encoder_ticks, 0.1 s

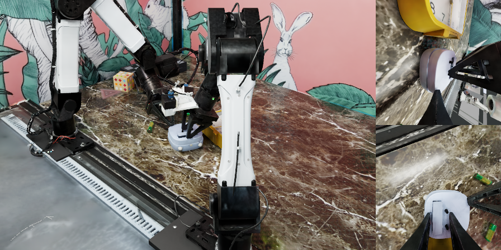R joints 45 116 85 -59 -25 -111, 214 16 52, -31 30 -90, 44 89 14, 32. L joints -16 100 46 -31 55 -4, 218 91 49, -21 -80 -56, -17 -53 83, 0. Camera -406 -567 579, 62 59 -51, 69 -73 0
2565,3369,3018,1372,1760,791,32,1868,3186,2571,1696,2676,1998,0

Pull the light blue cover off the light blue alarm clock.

2560,3351,3021,1357,1754,794,31,1869,3190,2574,1685,2658,2002,0
